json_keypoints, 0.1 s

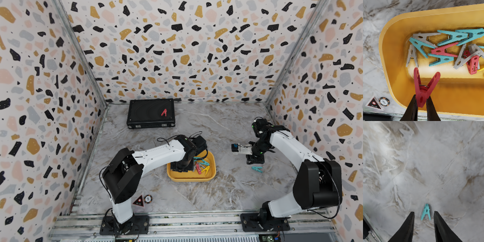R 258 -277 99, 2 11 -99, 98 -22 0, 29. L 221 66 93, 15 10 -98, -4 -99 -11, 13. Camera -134 80 879, 64 -3 -77, -2 -100 2
{"right": {"points": [255.6, -290.1, 218.0, 233.9, -272.1, 98.8, 281.7, -282.7, 98.5]}, "left": {"points": [203.3, 53.6, 210.6, 220.6, 49.0, 90.8, 221.8, 82.2, 94.4]}}

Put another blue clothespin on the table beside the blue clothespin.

{"right": {"points": [250.8, -262.1, 232.5, 235.1, -241.8, 113.7, 273.3, -249.0, 113.8]}, "left": {"points": [217.5, 68.4, 237.9, 240.8, 65.7, 119.4, 241.9, 93.7, 122.3]}}
